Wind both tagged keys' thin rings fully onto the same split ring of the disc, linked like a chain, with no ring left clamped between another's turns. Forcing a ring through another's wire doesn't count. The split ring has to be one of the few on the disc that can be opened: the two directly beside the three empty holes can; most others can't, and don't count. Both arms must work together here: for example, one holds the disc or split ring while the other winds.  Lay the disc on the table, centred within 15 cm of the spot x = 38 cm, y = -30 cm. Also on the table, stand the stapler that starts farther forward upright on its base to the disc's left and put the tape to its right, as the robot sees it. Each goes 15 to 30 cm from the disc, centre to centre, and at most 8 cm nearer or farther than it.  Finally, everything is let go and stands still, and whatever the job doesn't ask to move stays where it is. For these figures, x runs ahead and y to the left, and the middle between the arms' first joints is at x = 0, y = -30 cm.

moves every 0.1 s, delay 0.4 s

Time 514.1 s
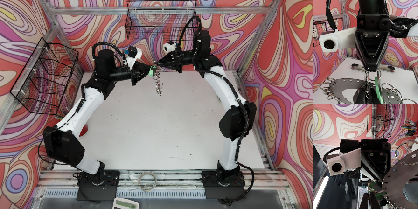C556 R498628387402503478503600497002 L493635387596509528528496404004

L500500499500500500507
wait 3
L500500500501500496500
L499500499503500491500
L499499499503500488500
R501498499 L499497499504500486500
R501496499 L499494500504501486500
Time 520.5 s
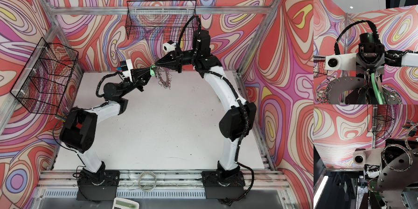C556 R498627387402503478503600499002 L495634387584452525526496404002

R500502499 L493488497503499498500
R500502499 L493488497503499498500
R500502499 L493488497503498498500
R500502499 L494488497503498498500
R500502499 L494489497503498498500
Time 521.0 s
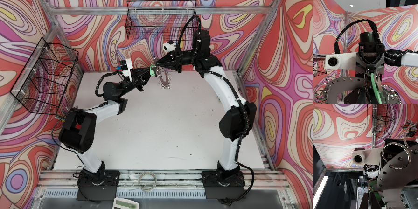C556 R498627387402503478503600499002 L495634387585453525525495403002

R500502499 L494489497503498498500
R500502499 L495489497503498497500
R500502499 L495489497503498497500
R500503499 L495489497504498497500
R500503499 L495490498504498497500
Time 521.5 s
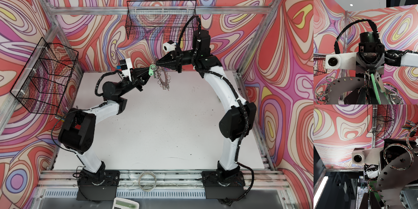C556 R498627387402503479503600499002 L494634387585454525525494403002

R500503499 L495490498503498497500
R500502499 L495490497503498497500
R500503499 L495490497503498497500
R500503499 L495490497503498498500
R500503499 L495490498503498498500
R500503499 L496491498503499498500
R500502499 L498494498503499498500
R500503498 L501498499
R500503498
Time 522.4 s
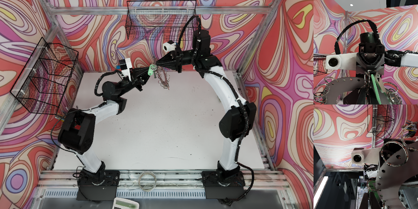C556 R498627387402503479503600499002 L494633387585453525525495403003

R500503498
R500503499
R500503499
R500503499
R500503499
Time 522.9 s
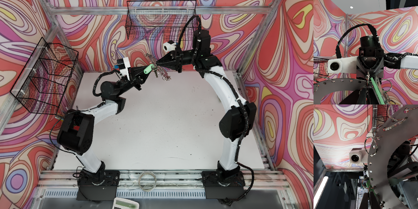C556 R498627387402503479503600499002 L493631387584452525526496404002

R500503499
R500503499
R500503499
R500503499
R500503499
R499503498
R500504498
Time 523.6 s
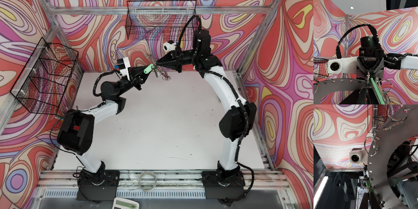C556 R498627387402503479503600499002 L493631387584452525527496404002

R500503498
R500504499
R499503498
R499503498
R499504498498499499514 L500499499501500500504
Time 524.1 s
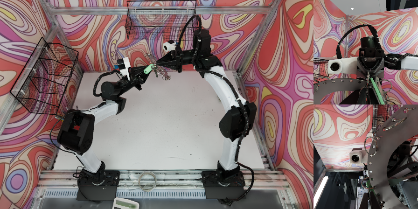C556 R498627387402503479503600499002 L493631387584451525527496404002

R499504498498499499511
R499503498499499499507
R496500498 L512520496495506507500
R494498498504499501500 L519531498491509511500
R495496499504499501500 L519533500489509512500
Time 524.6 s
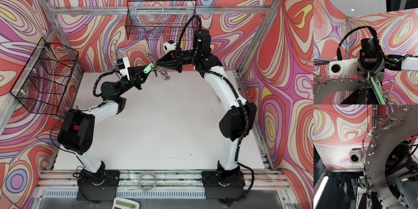C556 R499628387402503479503600497008 L491628387581447526530498405002

R495496499504499501500 L518532502489508512500
R496497500503499501500 L517529503489508511500
R502501502501502501500 L514523504491506509500
R508503505500504500500 L510517504492504507500
R514502507499508500500 L506513505493503505500
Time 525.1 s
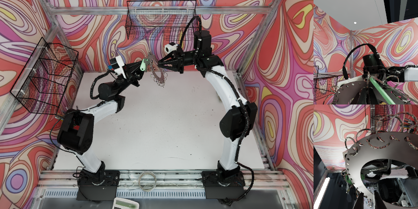C556 R499628387402503479504600496012 L488624386577441525533502406002

R520494505501512500500 L503509505495501503500
R527488506501519500500 L501503503
R532480506503524500500 L499500502
R534481506505527500540 L499498501
R535485509506529499540 L498497500
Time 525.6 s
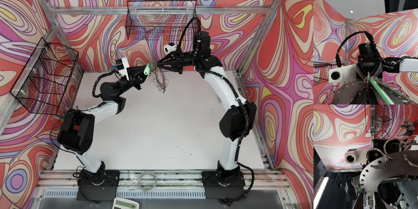C556 R500631388402503480504600495012 L492630386583450524527498404002

R536501515506528496540 L498499499499498505500
R536514520507526494519 L497501499497497511500
R531519519506521493510 L497502498497497513500
R530526517506518491500 L497505499497497515500
R530527515507517490500 L498511504495497517500
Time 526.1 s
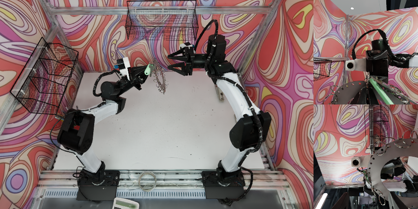C556 R511628390400505506505600496055 L492631387584452526527496404002

R532526513507516490500 L499515506494497518500
R533526512508516489500 L499513506495497518500
R534526512509516487500 L499509504497497518500
R532525511508514487500 L499505503498497517500
R533526512508514486500 L502511503498496517500
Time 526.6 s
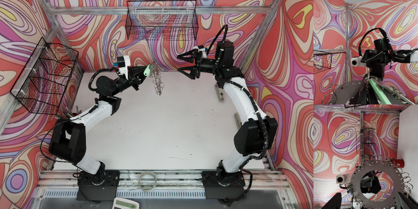C556 R522638397405514529514599499070 L492632385589466530530495405002

R534527512507514484500 L504516504497495518500
R532527511506513485500 L506519505497495516500
R533527511506512484500 L510523507498495513500
R534529511505511483500 L514524507500495510500
R533528511505510483500 L515522507501495508500
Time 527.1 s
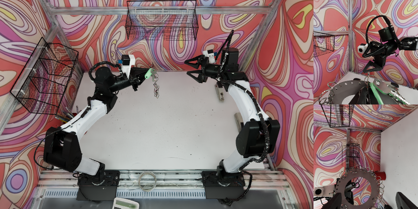C556 R533650403414525545529596502070 L492637386593488535535494406002

R534531512503510482500 L516525510501495507500
R534536513502509481500 L517532513500494507500
R532537513500509482500 L516535514499494506500
R534541515499508481500 L516539515499494507500
R535542515498508480500 L517536515500494506500
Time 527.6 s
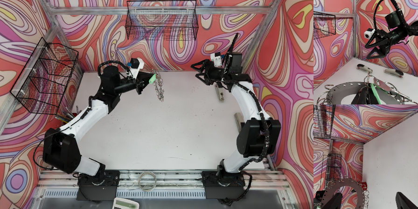C556 R544659407426537556547588503070 L496646387591503541541494409002

R533538513498507481500 L516529514501494505500
R534536513498506480500 L517529513502494505500
R535533514498505479500 L517528514503494505500
R533528513499505481500 L516524513503495504500
R535527514498504480500 L517526514503495503500
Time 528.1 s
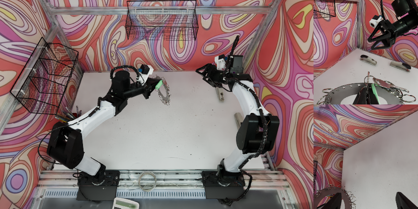C556 R554672412440552561565576500070 L502659390587514547548493412002

R536528514498503479500 L518526514503494503500
R533524513498503481500 L517522513504495503500
R535527512496502481500 L518523513504495503500
R536529512495501480500 L519524514504495503500
R533524512496501482500 L518519514504495502500
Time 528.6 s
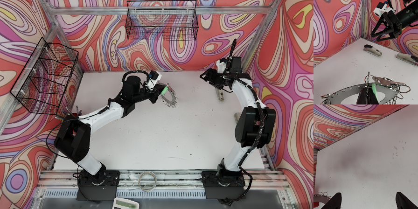C556 R564685417456566560581559495070 L508673392582524551554493416002

R534527510494500481500 L519521514504495502500
R535529510493500480500 L520519516504494502500
R532524509493500483500 L520511516505495500500
R534526508492500482500 L516499514506497498500
R533525506492499483500 L511486514508498496500
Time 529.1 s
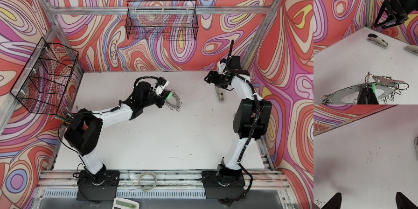C556 R574696422471578556592539493070 L514687394577533555560494420002

R532524507492499484500 L509477513509499494500
R525518502494500488500 L509477512508500494500
R523515500494501489500 L510479510507501494500
R520512499495501491500 L509480510507501494500
R520511502495501491500 L508483508506501495500
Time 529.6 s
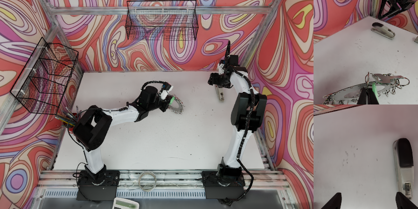C556 R584706427486586549598519495070 L517697395571540558564496423002

R519512501495501492500 L506490505504501497500
R518511500495502493500 L503496502
R517510499496502494500 L502499500
R516509499496502494500
R516509499496502495500
